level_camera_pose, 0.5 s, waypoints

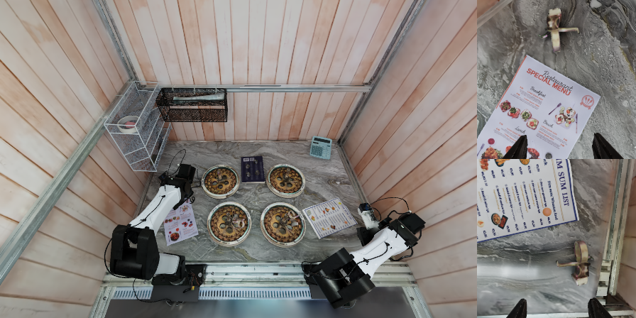R 497 795 262, 16 92 37, 98 -20 9, 48. L -289 789 423, -40 87 29, 63 3 78, 51. Camera 907, -1 77 64, 100 2 0
R624699315516592537598480509048 L428697356460587529563503578051

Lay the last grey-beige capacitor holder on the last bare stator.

R636704311517591538596476516048 L412706367461587529561501579052
